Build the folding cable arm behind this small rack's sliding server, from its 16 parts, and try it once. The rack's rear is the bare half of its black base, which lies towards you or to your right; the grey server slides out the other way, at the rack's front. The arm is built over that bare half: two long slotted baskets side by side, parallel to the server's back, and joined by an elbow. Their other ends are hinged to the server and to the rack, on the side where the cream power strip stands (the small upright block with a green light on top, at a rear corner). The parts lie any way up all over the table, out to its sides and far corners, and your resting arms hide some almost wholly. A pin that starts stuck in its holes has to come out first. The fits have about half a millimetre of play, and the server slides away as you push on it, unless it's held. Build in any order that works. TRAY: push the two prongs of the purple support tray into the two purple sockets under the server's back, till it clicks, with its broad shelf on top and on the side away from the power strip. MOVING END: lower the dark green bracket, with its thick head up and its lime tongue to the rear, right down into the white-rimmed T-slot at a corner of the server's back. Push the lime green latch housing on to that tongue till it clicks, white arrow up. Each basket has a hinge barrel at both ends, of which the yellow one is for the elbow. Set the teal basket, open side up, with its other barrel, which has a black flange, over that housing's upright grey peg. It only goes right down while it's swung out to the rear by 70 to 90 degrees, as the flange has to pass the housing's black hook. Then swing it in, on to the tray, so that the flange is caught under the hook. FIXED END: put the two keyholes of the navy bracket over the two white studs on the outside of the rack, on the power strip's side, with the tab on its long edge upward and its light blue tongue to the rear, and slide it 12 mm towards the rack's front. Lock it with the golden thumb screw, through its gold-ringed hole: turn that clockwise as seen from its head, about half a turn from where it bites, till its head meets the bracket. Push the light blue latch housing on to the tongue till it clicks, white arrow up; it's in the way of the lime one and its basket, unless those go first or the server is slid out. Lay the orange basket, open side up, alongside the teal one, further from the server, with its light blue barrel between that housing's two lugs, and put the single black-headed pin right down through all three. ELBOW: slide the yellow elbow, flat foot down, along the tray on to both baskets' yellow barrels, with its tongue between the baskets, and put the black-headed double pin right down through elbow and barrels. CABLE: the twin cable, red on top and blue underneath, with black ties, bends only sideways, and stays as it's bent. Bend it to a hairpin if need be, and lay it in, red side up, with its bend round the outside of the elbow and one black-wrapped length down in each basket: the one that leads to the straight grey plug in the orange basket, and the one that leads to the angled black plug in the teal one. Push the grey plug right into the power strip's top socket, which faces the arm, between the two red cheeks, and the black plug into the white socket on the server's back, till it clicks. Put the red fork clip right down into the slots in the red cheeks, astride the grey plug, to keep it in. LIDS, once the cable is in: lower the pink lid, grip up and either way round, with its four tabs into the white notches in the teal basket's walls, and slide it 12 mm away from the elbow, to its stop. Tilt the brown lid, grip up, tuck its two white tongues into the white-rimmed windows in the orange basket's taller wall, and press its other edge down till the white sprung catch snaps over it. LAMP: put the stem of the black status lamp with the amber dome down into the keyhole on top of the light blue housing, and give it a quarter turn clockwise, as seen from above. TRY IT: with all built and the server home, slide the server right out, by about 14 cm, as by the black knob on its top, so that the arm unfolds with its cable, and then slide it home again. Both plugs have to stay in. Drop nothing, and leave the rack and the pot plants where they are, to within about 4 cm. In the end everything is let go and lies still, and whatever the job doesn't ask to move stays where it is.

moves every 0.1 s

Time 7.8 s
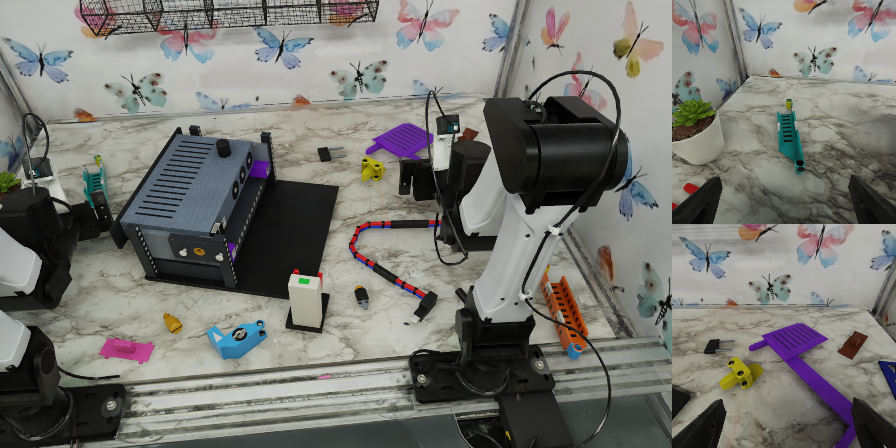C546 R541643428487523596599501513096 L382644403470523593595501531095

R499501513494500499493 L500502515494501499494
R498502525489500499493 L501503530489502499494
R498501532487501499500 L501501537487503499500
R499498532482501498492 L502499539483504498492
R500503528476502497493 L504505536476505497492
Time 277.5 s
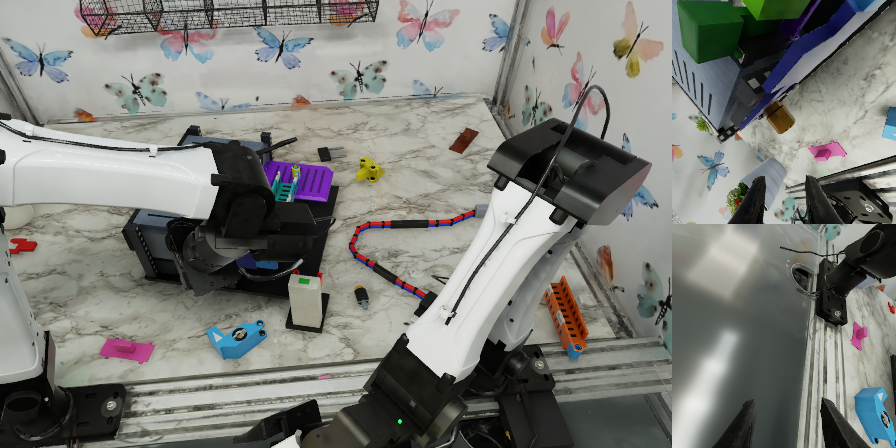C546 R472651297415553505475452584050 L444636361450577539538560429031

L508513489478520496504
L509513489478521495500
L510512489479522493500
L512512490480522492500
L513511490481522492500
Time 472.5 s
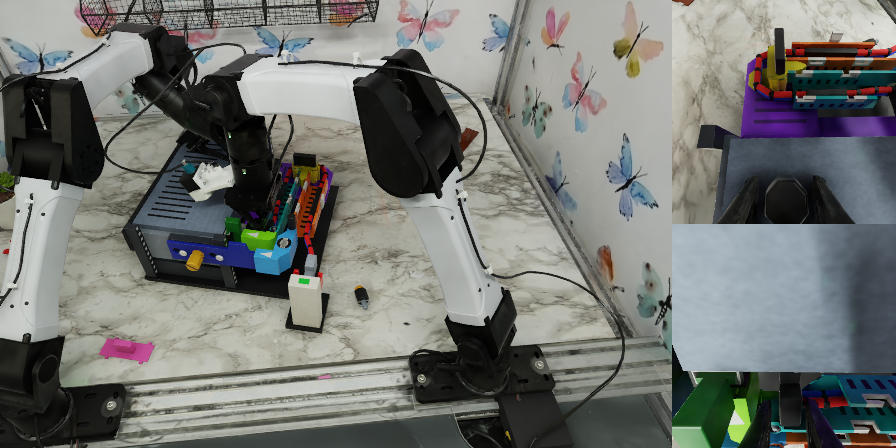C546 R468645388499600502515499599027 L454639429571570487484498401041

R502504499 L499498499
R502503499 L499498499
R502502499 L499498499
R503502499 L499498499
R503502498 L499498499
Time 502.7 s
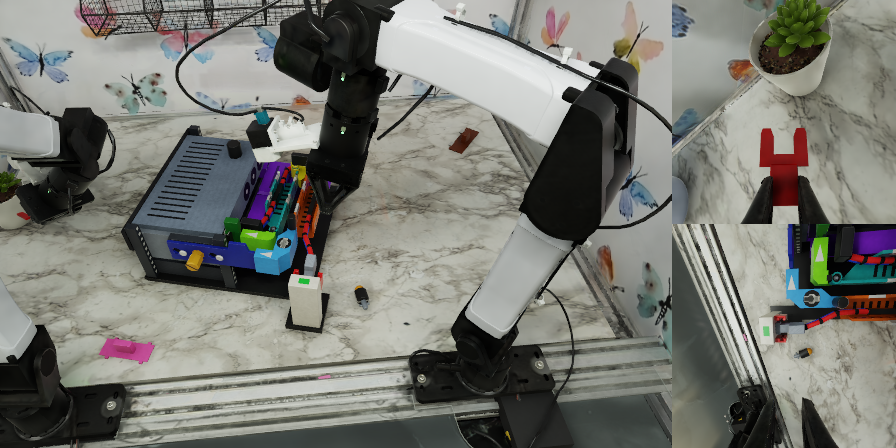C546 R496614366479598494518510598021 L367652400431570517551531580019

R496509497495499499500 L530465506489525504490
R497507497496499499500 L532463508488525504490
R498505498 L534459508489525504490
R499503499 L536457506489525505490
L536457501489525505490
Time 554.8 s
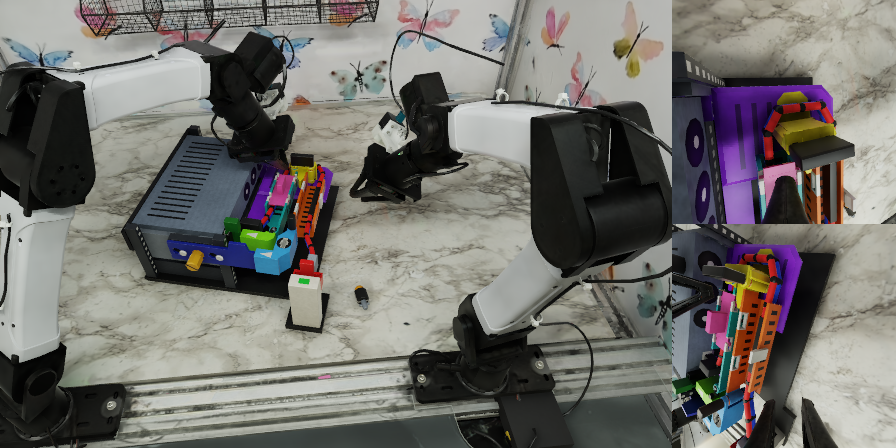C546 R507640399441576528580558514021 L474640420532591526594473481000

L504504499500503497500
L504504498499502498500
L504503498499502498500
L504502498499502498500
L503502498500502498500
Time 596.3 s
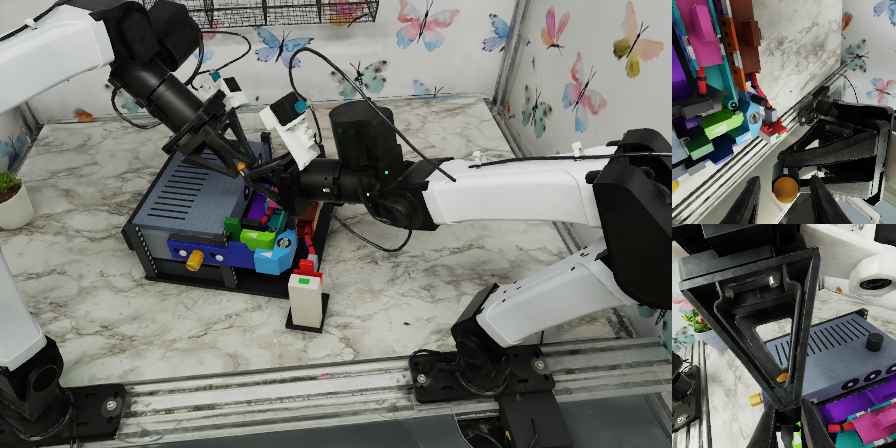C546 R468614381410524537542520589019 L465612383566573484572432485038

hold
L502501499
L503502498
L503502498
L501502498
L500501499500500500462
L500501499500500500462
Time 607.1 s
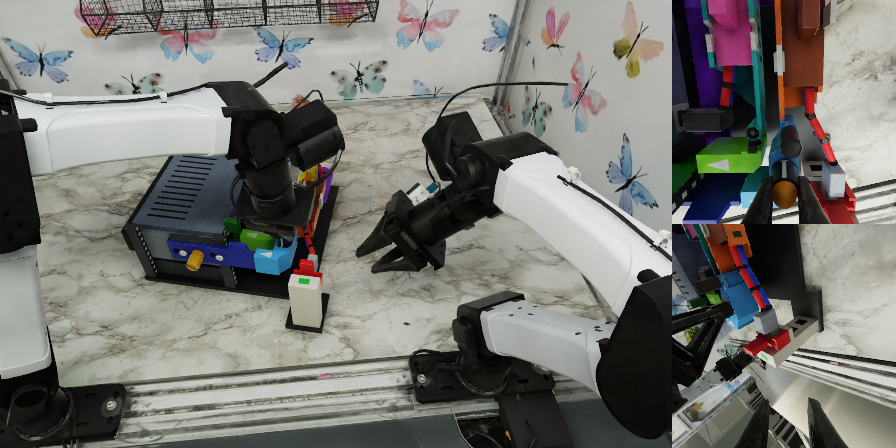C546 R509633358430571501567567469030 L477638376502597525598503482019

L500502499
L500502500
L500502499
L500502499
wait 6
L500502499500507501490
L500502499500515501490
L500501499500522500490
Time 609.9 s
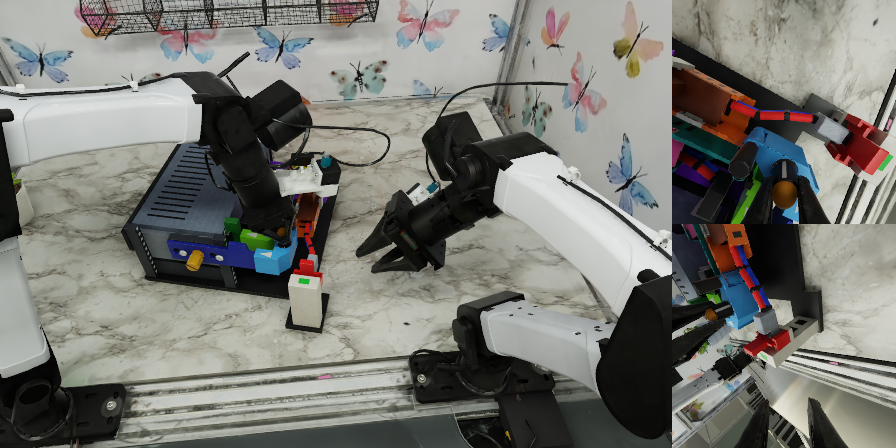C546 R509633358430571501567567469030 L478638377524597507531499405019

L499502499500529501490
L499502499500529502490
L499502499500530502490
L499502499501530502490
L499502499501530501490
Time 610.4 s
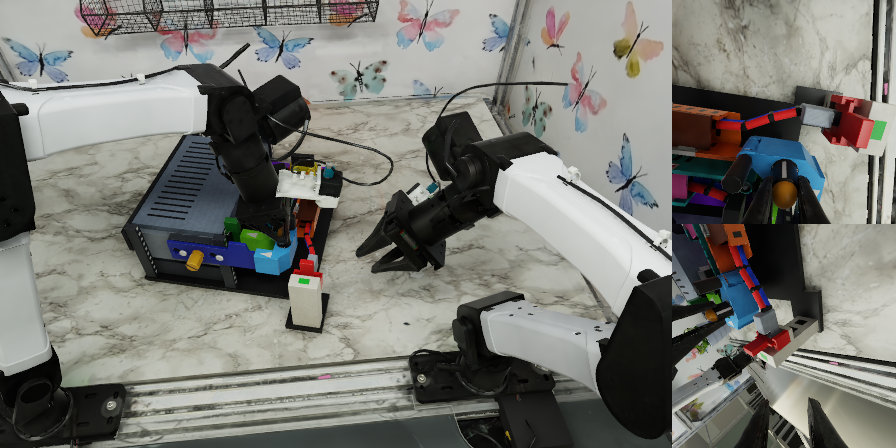C546 R509633358430571501567567469030 L478638377525597498498498400019

L499502499501529501490
L499502499500521501490
L499502499500514501490
L499502499500507501490
L499502499500504502490
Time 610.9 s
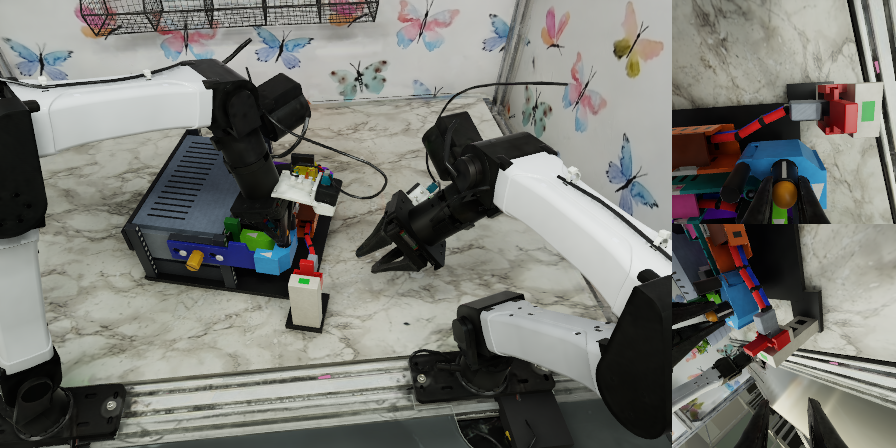C546 R509633358430571501567567469030 L479638377525596493479498402019

L499502500500504502490
L499502500500504502490
L499501499501503501490
L499502500501503501490
L499502500
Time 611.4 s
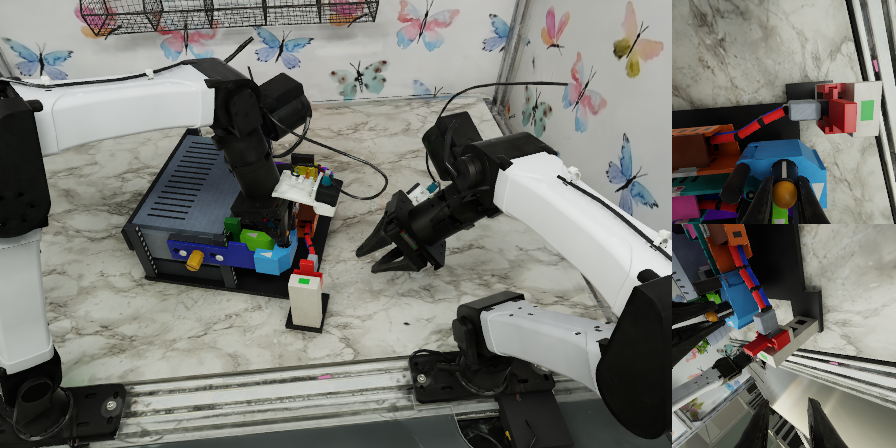C546 R509633358430571501567567469030 L479638377525597492478497402019

L499501500
L499501500
hold
hold
L499501499500501501514
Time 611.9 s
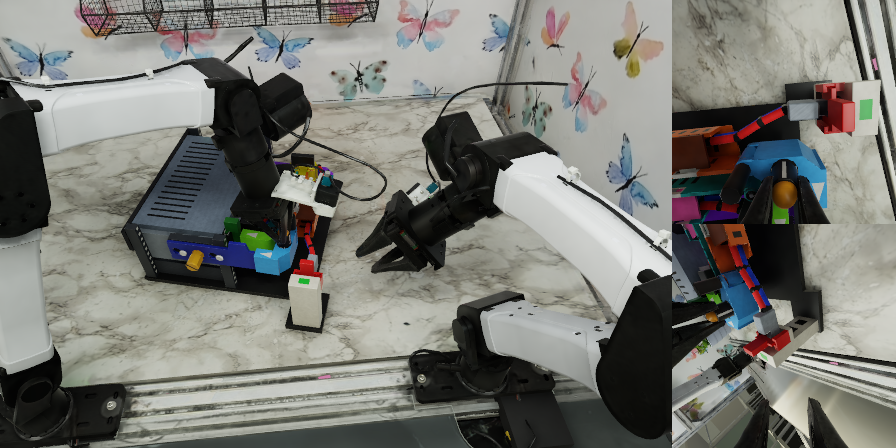C546 R509633358430571501567567469030 L479638377525597492476498403019

L499501500500501501510
L499501499500500501509
L502495499499496498500
L504490498500495496500
L504490498500495496500
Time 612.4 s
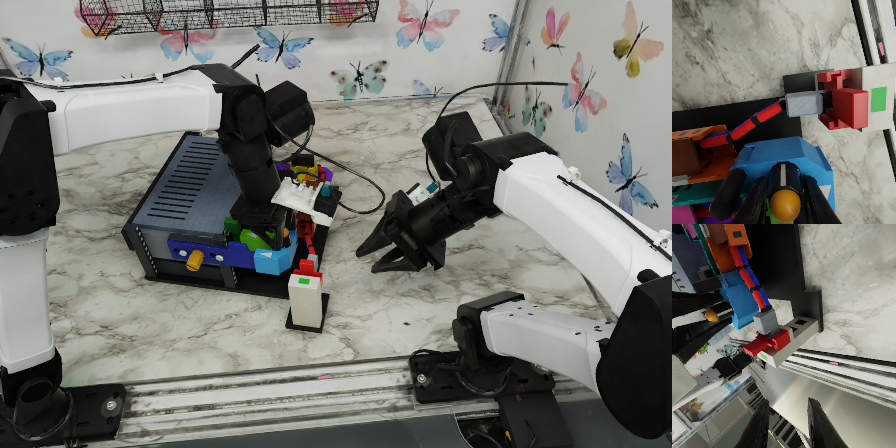C546 R509633358430571501567567469030 L477641377520598491472497404029

L504490498500496496500
L503491498500497496500
L503492499500498496500
L503494499
L502498499
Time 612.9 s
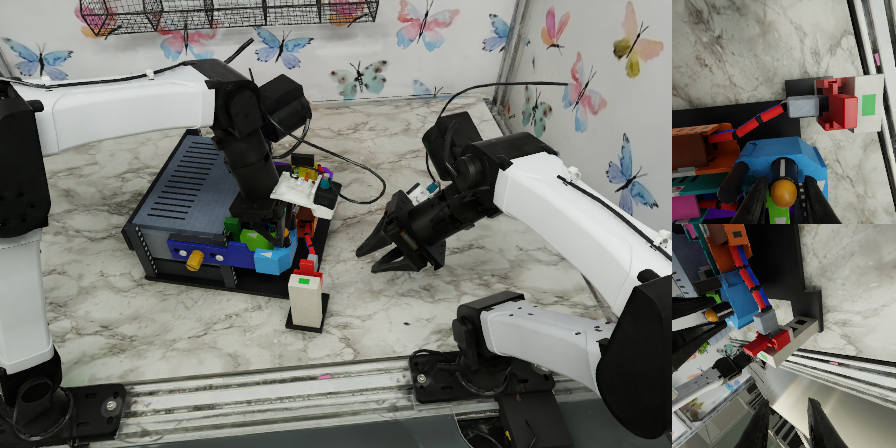C546 R509633358430571501567567469030 L478639377523597492476498403029

hold
hold
hold
hold
R502491509505497495500 L497489501
R505482519511493490500 L495478502
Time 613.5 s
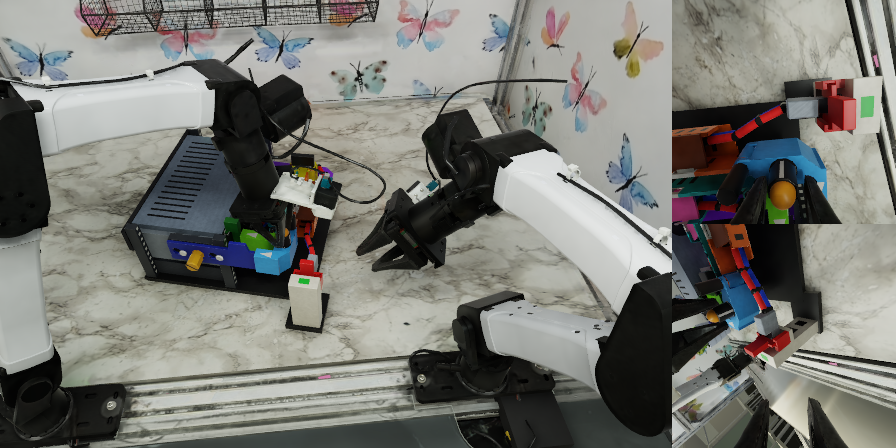C546 R509632360431572502569566471030 L478638377523597492476497403029

R508475527515490486500 L493467503
R510475527516488483500 L491460504
R513480524515487481500 L489471511500492501500
R515481522515486480500 L487483517499485503500
R516482522514486479505 L487493523498478504500
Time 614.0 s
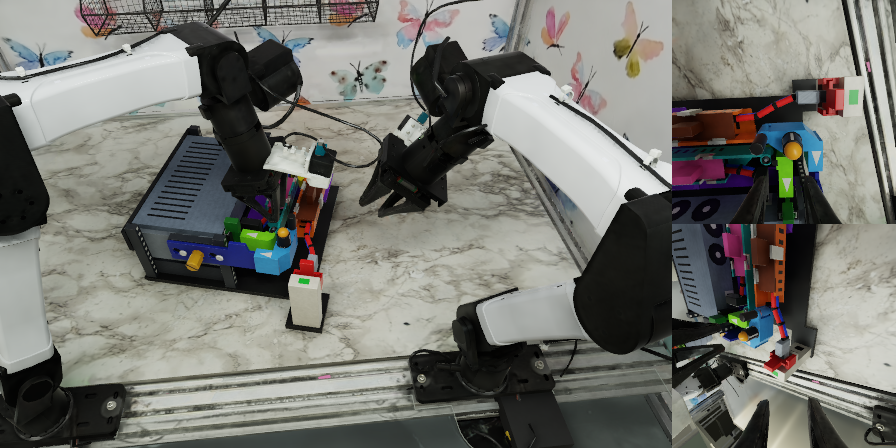C546 R511620374445583510583555494031 L476627380526596495483499401029

R517482521513485479505 L487497528499475505500
R517482521513484478500 L488502531499473506500
R518483521512484478500 L488507533498472506500
R518484520511484477500 L488510533498471506500
R518483521510484477500 L486509533498471506500
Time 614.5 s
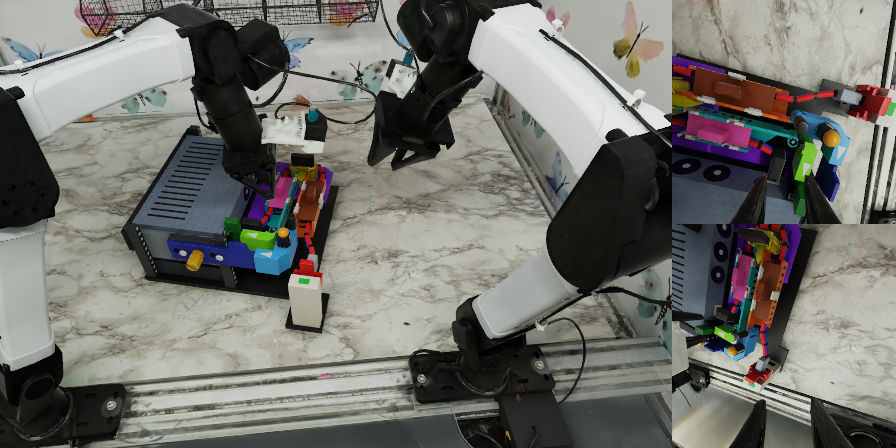C546 R515610385464591518593533518035 L473625390525597502515498401029

R518484521509484476500 L486507534499471506505
R519484521508484476500 L486506534500471505505
R519485519507483476505 L485507534500471505500
R520485519506483476505 L484509533499470505500
R516492510503487482500 L484508534500470504500
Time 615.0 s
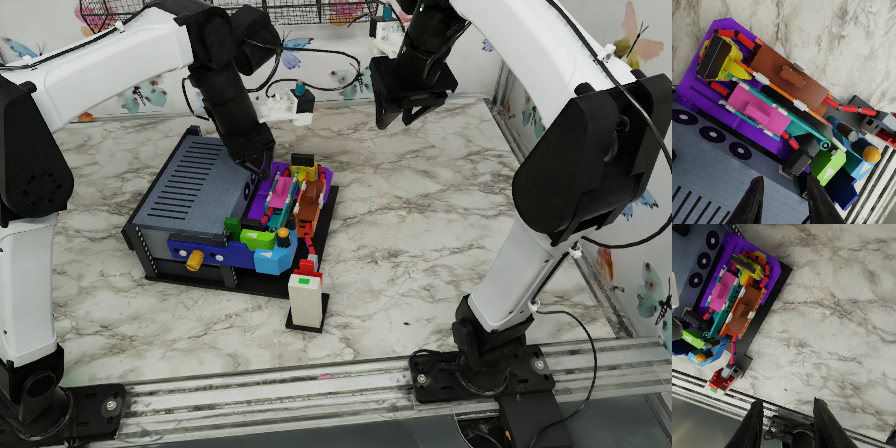C546 R519601397483595526592506539039 L468625400522597510547498412033

R512499501500492487500 L482509534500470504500
R509505494498496492500 L481508533500471504500
R505504494498498495500 L482507534500471504500
R503503496499499497500 L481508533500471503505
R502503496 L479509532500470503505
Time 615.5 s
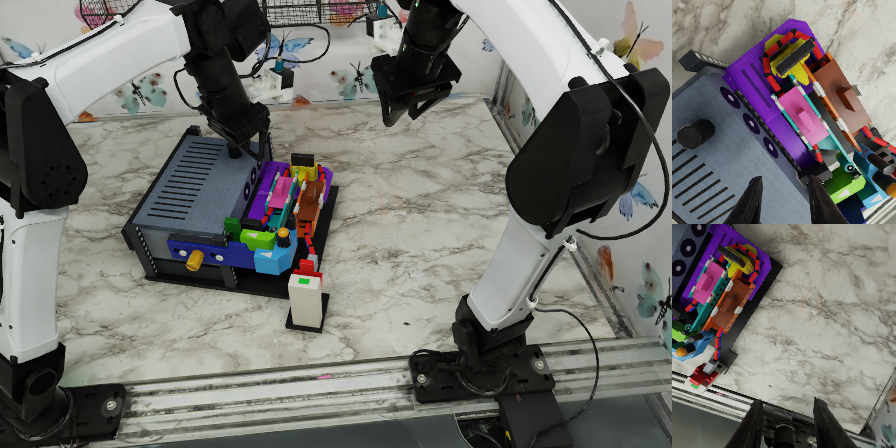C546 R522601397489596525590499544039 L463624411517597517574498433036

R502503497 L478510530500470503500
R502503497 L478509532501470503500
R501502497 L479509530501472503500
R501501498 L480509527501475503500
L481509523501478503500
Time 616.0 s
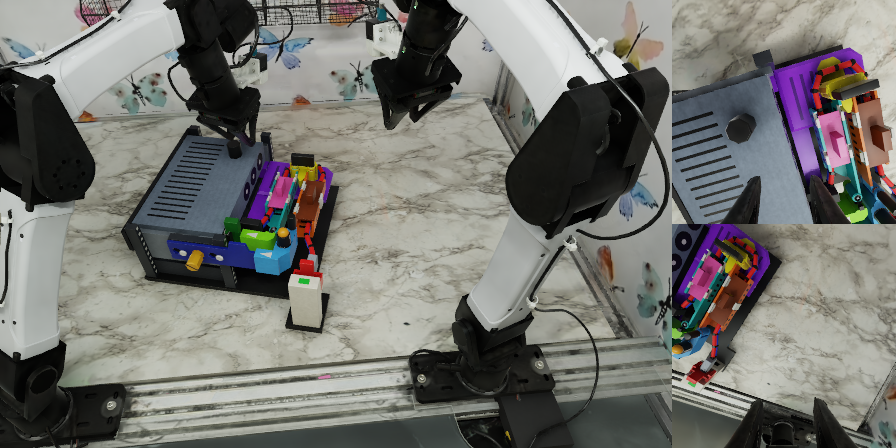C546 R522602396490596524590498544039 L457624419513597523591497460037

L485509517500485504500
L487509515500487504500
L488510515500488504500
L487511515500488504500
L486511516500488504500
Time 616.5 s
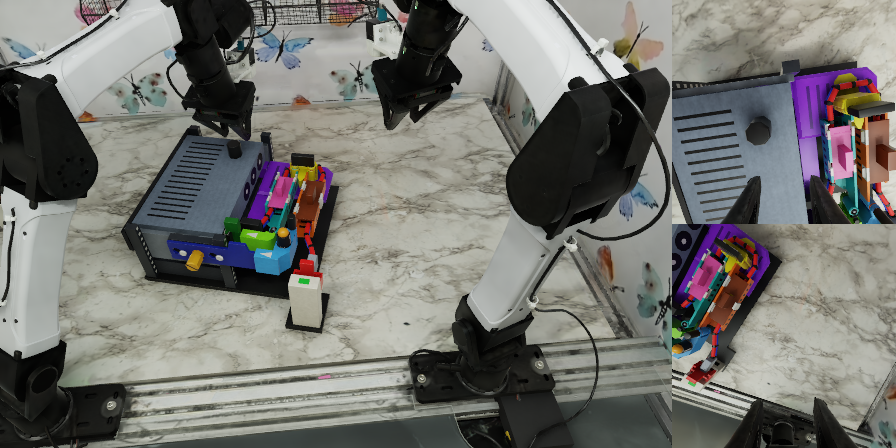C546 R522601396490596525590498544039 L454624422510596525596497473037

L486510516501489504500
L486510516501489504500
L488510513501491504500
L490510512500494504500
L493510511500496504500
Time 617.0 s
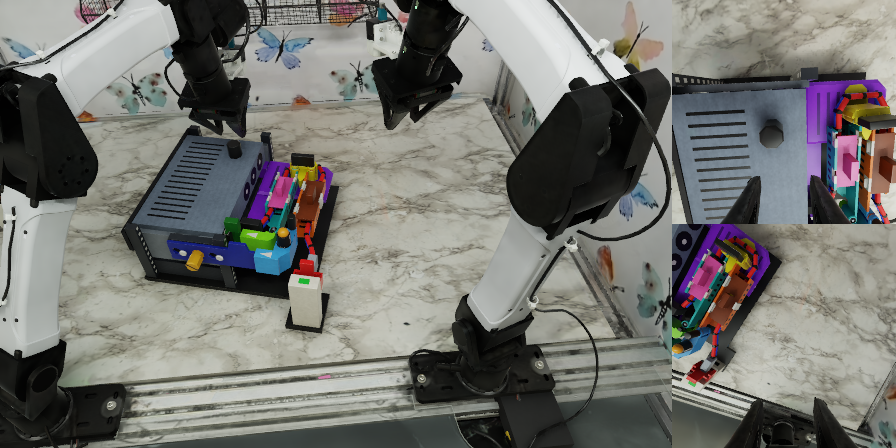C546 R522601396490596525590498544039 L452624423509596526598496481037

L493510511500497504500
L493510509500497505500
L493510509500497505500
L493509507500498504500
L495506504500499503500
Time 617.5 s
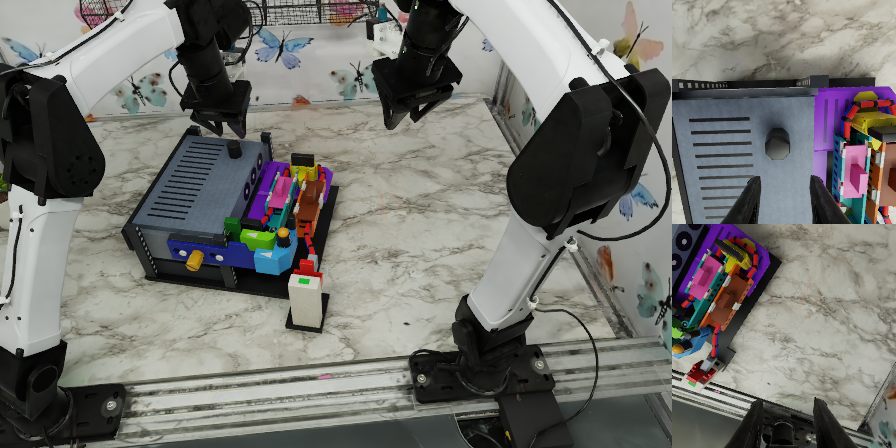C546 R522601396490596525590498544039 L451626426505596526599499483037

L497501502
hold
hold
hold
hold
L501509502500500500506
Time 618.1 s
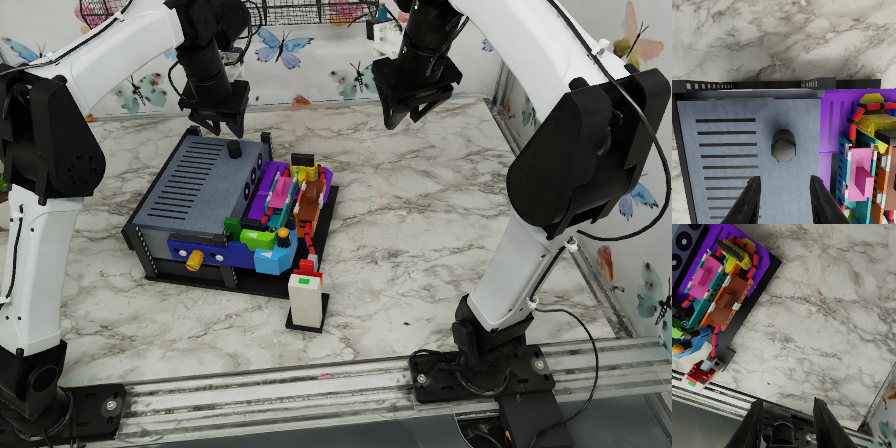C546 R522601396490596525590498544039 L450626426504596526599501484039

L501516504500500500506
L500520506
L500519506
L501515508
L501514507
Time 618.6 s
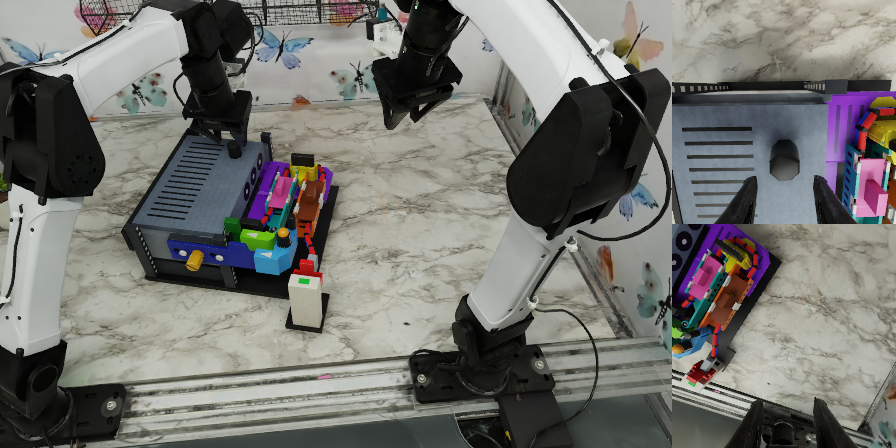C546 R522601396490596525590498544039 L450632427503597525599501484043

L501513506
L501513505501500499495
L501513505501500499495
L501513504
L501511504
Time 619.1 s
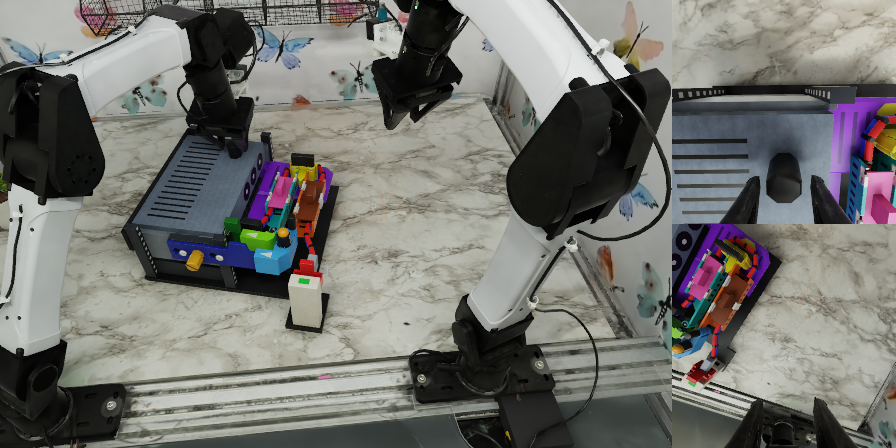C546 R522601396490596525590498544039 L451636428504596526599501484039

L500508503
L500506502
L500505501
L499505501
L500505500
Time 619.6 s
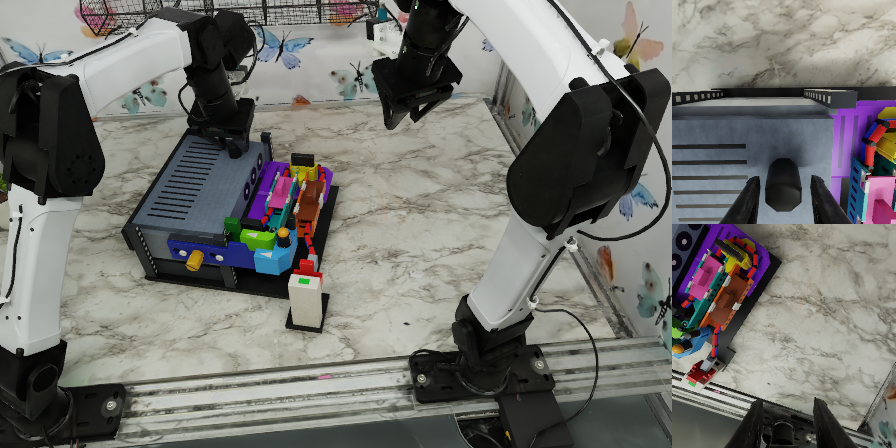C546 R522601396490596525590498544039 L451636429504596527599500484039

L499505500
L500503500
hold
hold
hold
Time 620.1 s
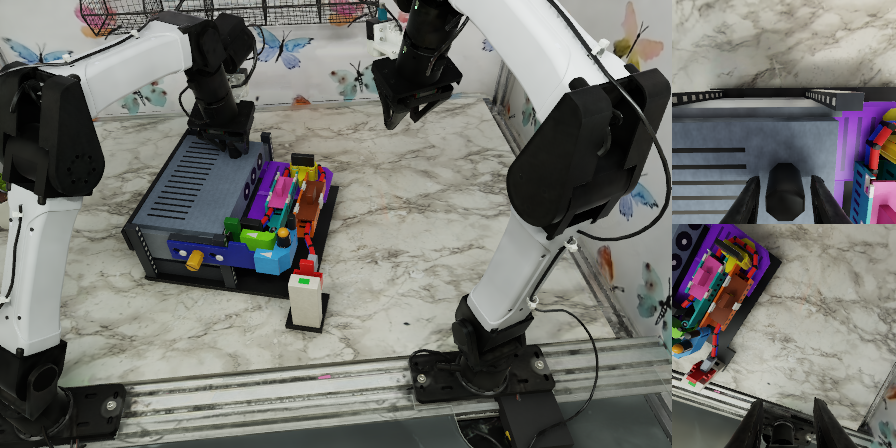C546 R522601396490596525590498544039 L451638429504596527599500484039

hold
hold
L500499499499500500462
L500499499499500500462
L500499499499500500478
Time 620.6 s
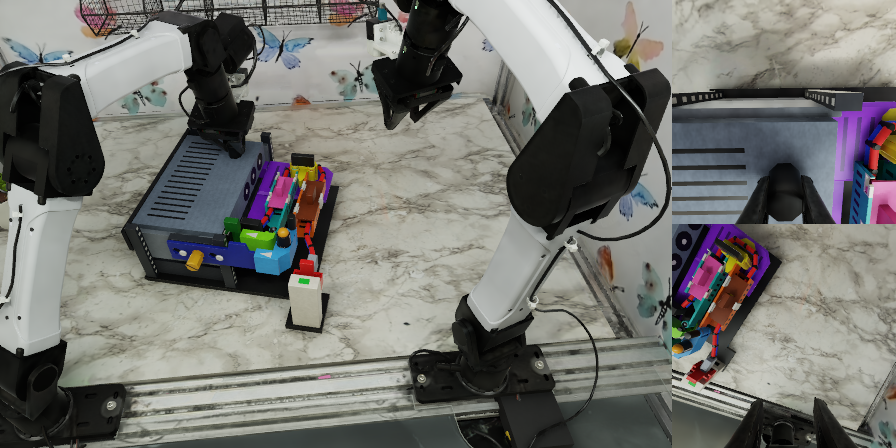C546 R522601396490596525590498544039 L451638429504596527599500484024

L500499499499500500477
L500499499500500500477
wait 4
L491500501
L483500502
L475500504
L468500505
L466500505
L468500505
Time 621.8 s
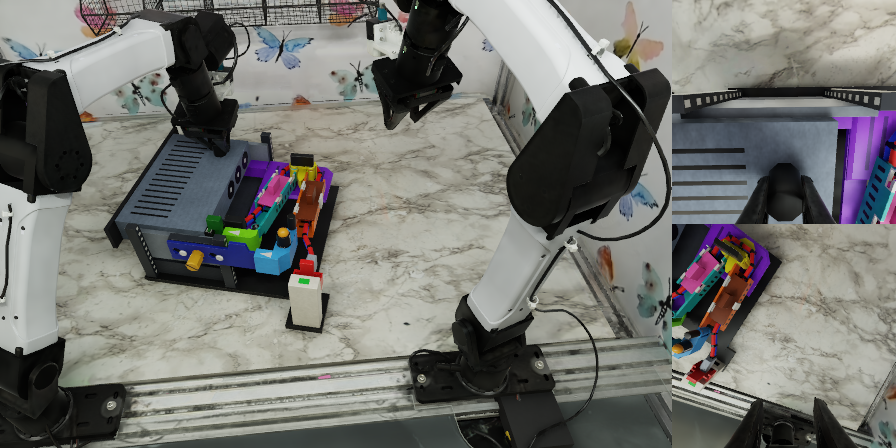C546 R522601396490596525590498544039 L442638430504597526599500484024

L470500505
L471500505
L470500505
L470500505
L470500505
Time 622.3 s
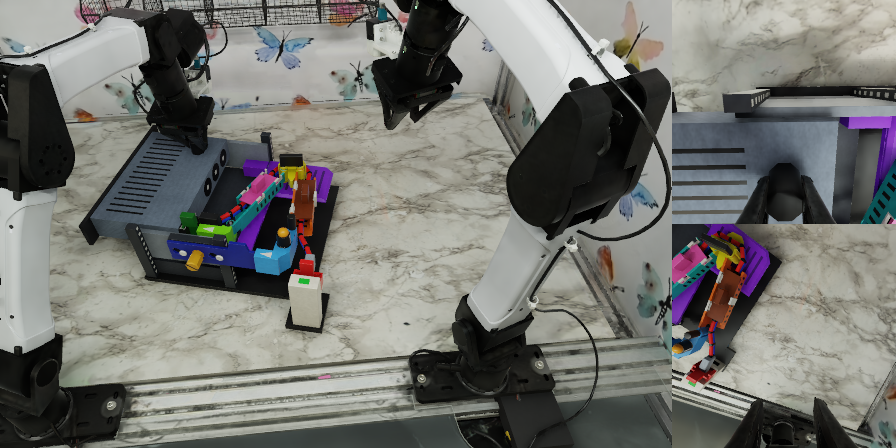C546 R522601396490596525590498544039 L432638432504597525599500484024

L470500505
L470500505
L472500505
L479500504
L483500503
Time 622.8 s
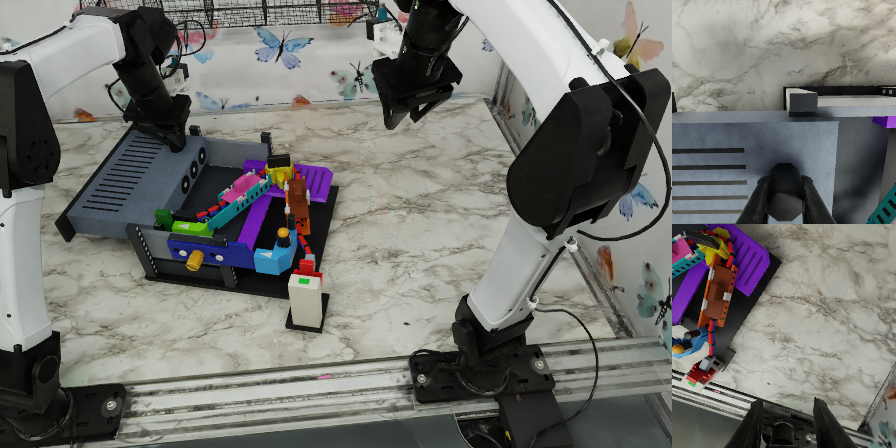C546 R522601396490596525590498544039 L422638434504597525599500484024

L486500503
L489500502
L489500502
L489500502
L490500502
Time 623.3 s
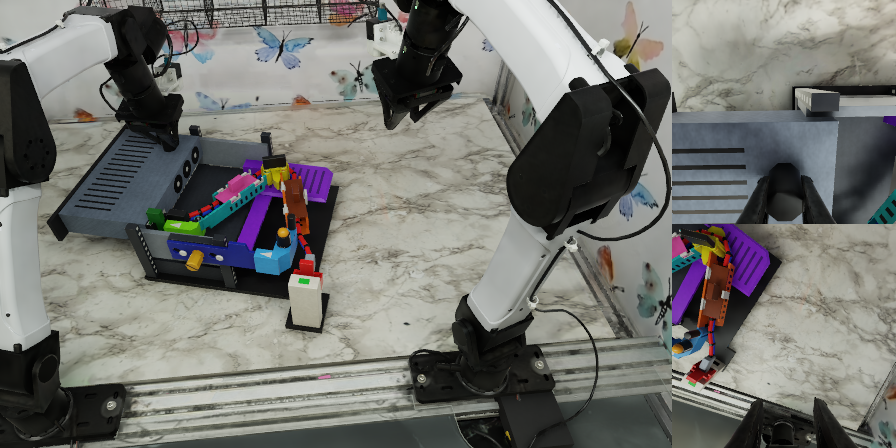C546 R522601396490596525590498544039 L419638434504597525599500484024

L489500502
L489500502
L489500502
L492500502
L494500501
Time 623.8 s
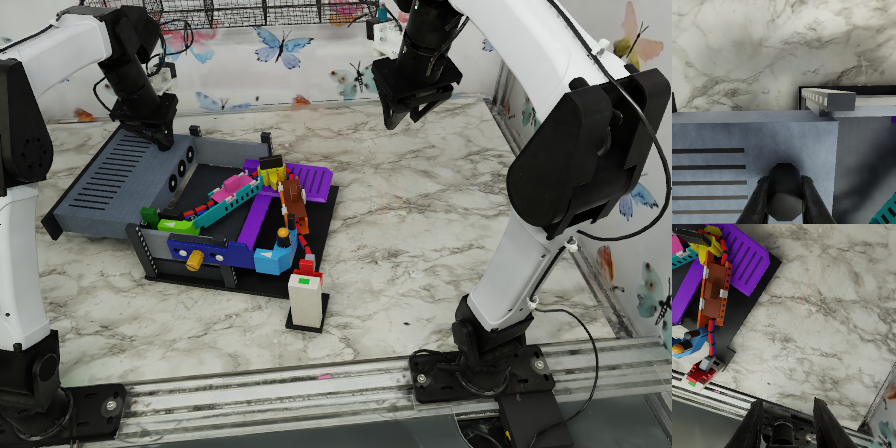C546 R522601396490596525590498544039 L416638435504597525599500484024

L495500501
L495500501
L495500501
L495500501
L495500501
L495500501
L495500501
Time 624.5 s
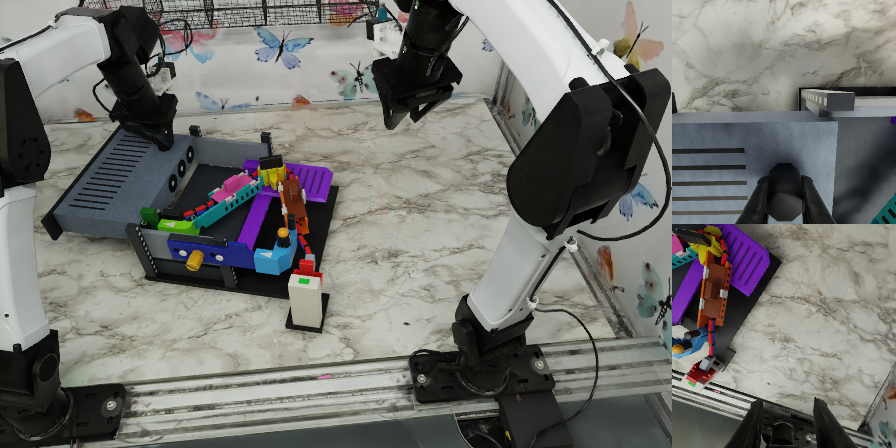C546 R522601396490596525590498544039 L416638435504596526599500484024

L495500501
L496500501
L495500501
L495500501
L504500500
L512500498
L520500497
L527500496
L534500494
L540500493
L545500493
L546500492
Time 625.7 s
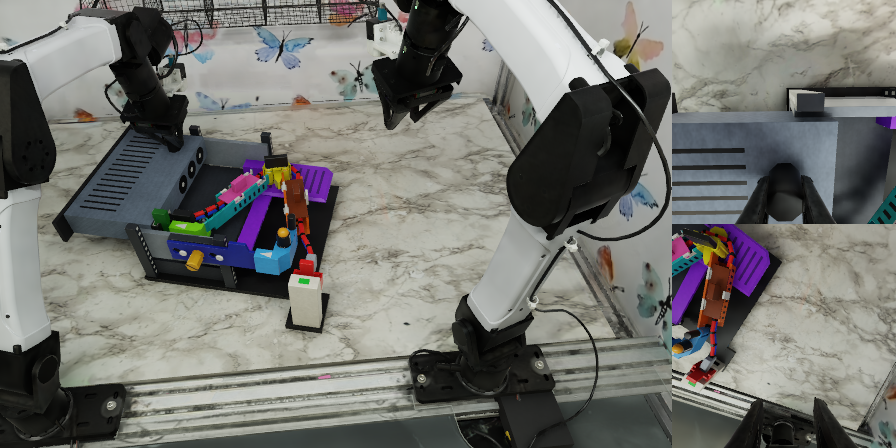C546 R522601396490596525590498544039 L422638434504596526599500484024

L545500493
L545500493
L545500493
L545500493
L545500493
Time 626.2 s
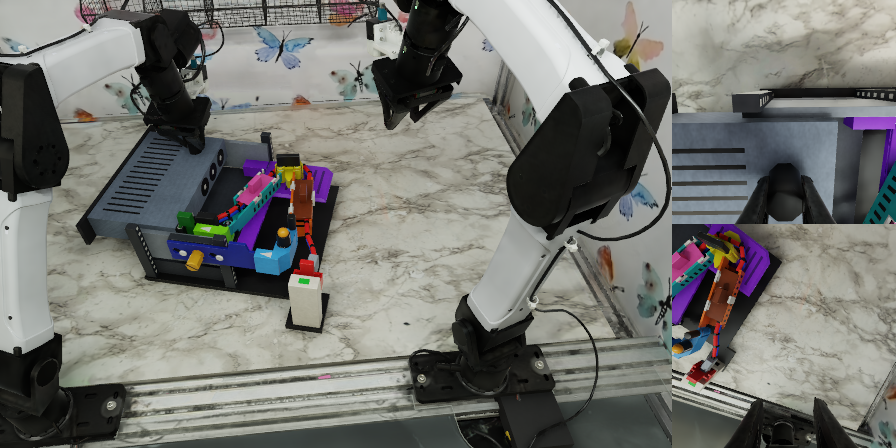C546 R522601396490596525590498544039 L433638432504596527599500484024

L545500493
L544500493
L541500493
L535499495
L531500495
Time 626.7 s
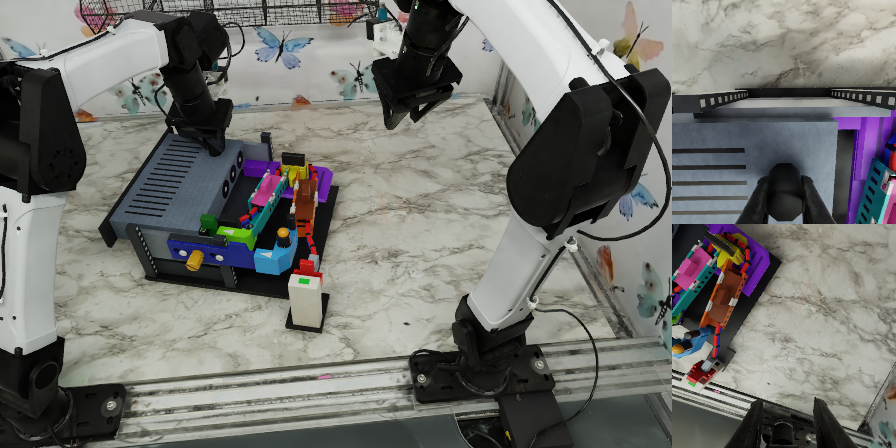C546 R522601396490596525590498544039 L441638431504596526599500484024

L529500496
L526500496
L526500496
L527500496
L527499496
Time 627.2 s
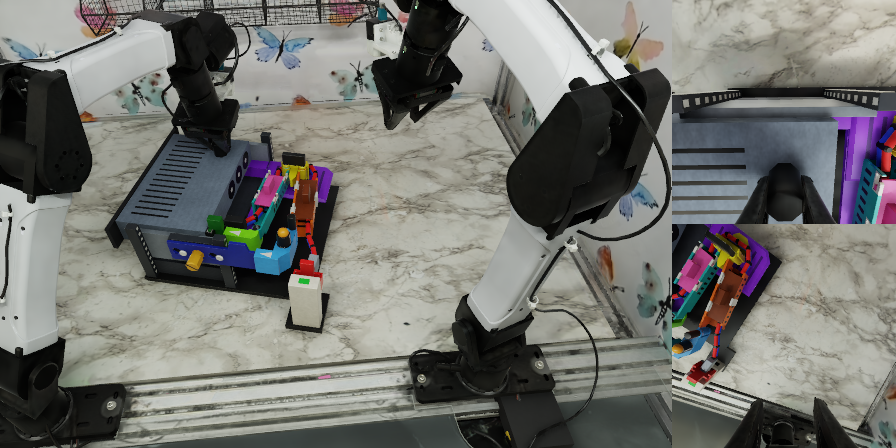C546 R522601396490596525590498544039 L444638430504596526599500484024

L528500496
L528500496
L527500496
L525499497
L522500497
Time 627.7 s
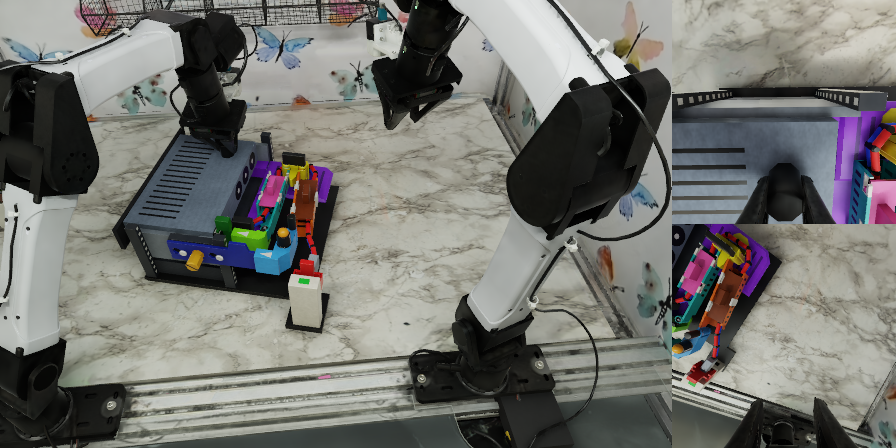C546 R522601396490596525590498544039 L447638430504597526599500484024

L520500497
L520500497
L520500497
L517500498
L512500499
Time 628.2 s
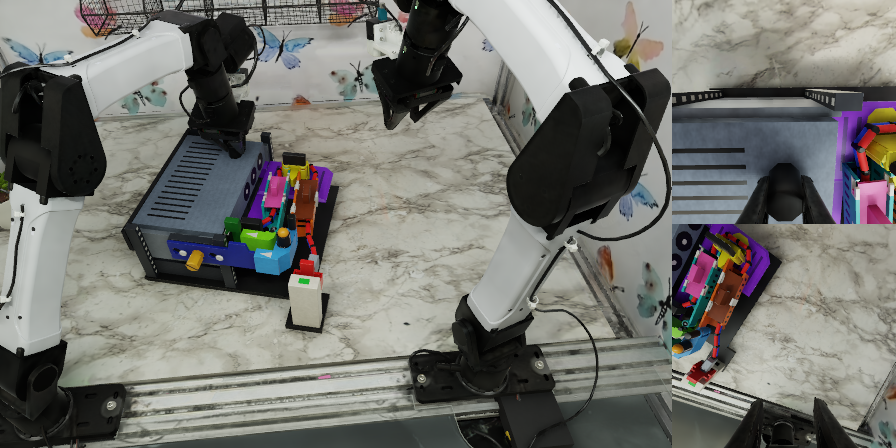C546 R522601396490596525590498544039 L451638429504596526599501484024

L505500500
L504500500
L504500500
L504500500
L504500500
L504500500
L503500500
L503500500
L503500500
L504500500
L503500500
L502500500
L500500500
L500500500500500500521
L501500500500500500521
L500500500500500500518
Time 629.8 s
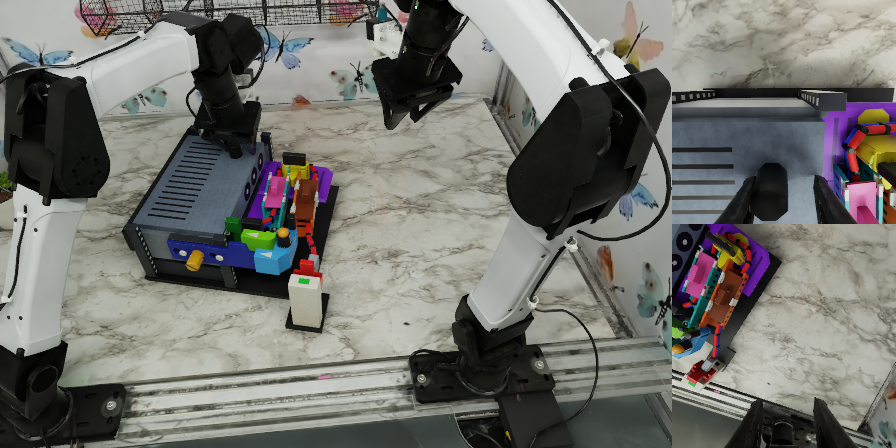C546 R522601396490596525590498544039 L453638429503596527599501485044

L492500501
L491500501
L492500501
L493500501
L494500500
L494500500
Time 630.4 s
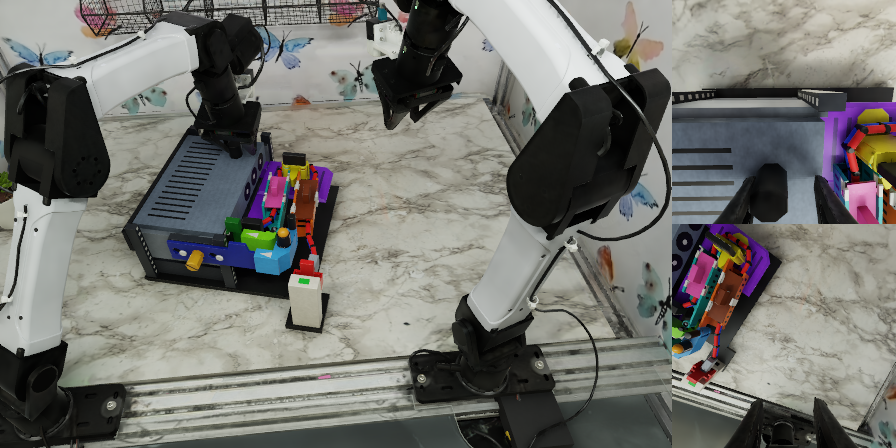C546 R522601396490596525590498544039 L453638429504596526599500484044

L494500500
L495500500
L496500500
L497500499
L497500499
L497500499
L497500499
L497500499
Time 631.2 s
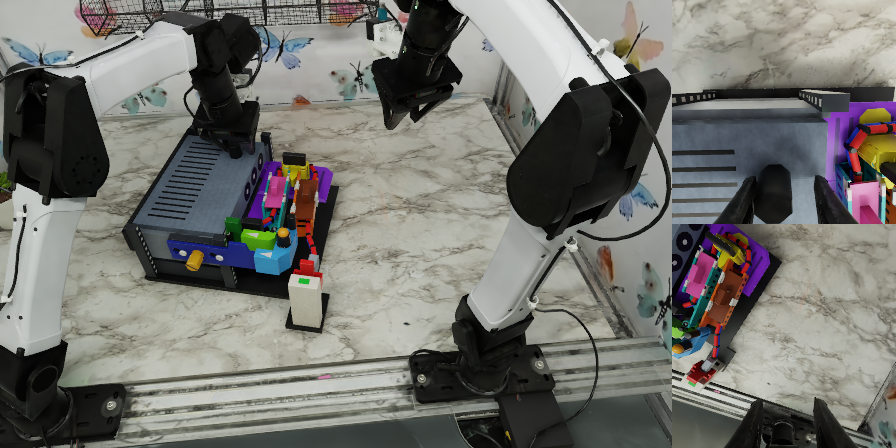C546 R522601396490596525590498544039 L453638429505596526599500484044

L498500499
L498500499
hold
L499487495
L498473492
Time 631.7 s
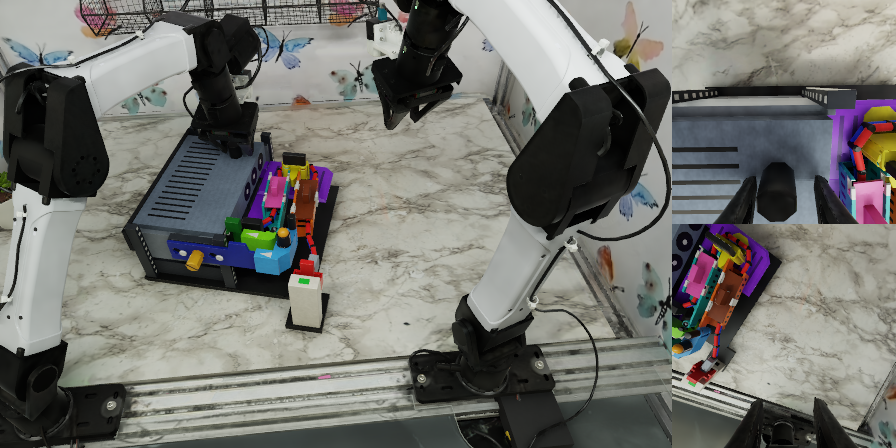C546 R522601396490596525590498544039 L452638428503597525599501484044

L495461487
L494452485
L486459477
L481465474
L479471475
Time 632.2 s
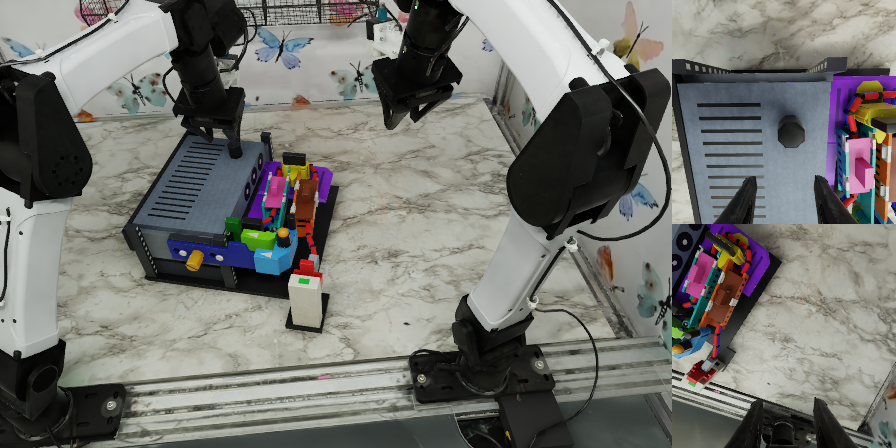C546 R522601396490596525590498544039 L447626421502597524599501484044

L485480484
L490486489
L493491491
L493491490
L494486492503501498500
